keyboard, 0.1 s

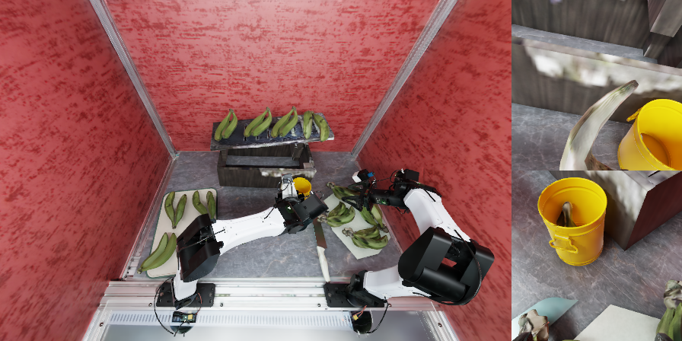R 385 608 380, -63 59 50, 62 0 78, 66. L 124 592 377, -4 45 89, 99 -12 11, 24. Camera 797, 1 77 63, 100 -1 0

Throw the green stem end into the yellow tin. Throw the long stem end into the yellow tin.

L> d5 r1 w4 i1 j1 x11
